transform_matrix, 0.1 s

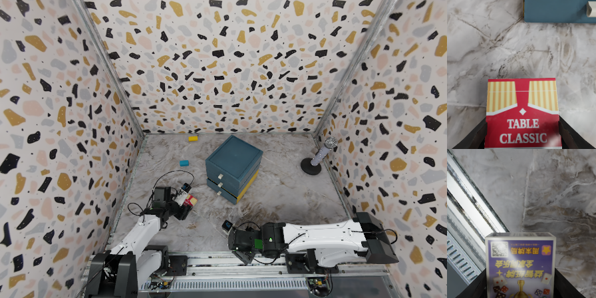R 53 -14 97, 19 26 -94, 82 -58 1, 59. L 243 231 44, 51 -37 -77, -59 -81 0, 65. Camera -121 67 885, 64 -2 -77, -1 -100 1
right matrix: 0.545 0.815 0.194 0.053 0.771 -0.579 0.264 -0.014 0.328 0.006 -0.945 0.097; gripper: 0.059
left matrix: 0.627 -0.586 0.513 0.243 -0.452 -0.810 -0.374 0.231 0.635 0.003 -0.773 0.044; gripper: 0.065

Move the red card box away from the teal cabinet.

right gripper: 0.018
left matrix: 0.641 -0.548 0.537 0.291 -0.423 -0.836 -0.349 0.280 0.641 -0.003 -0.768 0.056; gripper: 0.024
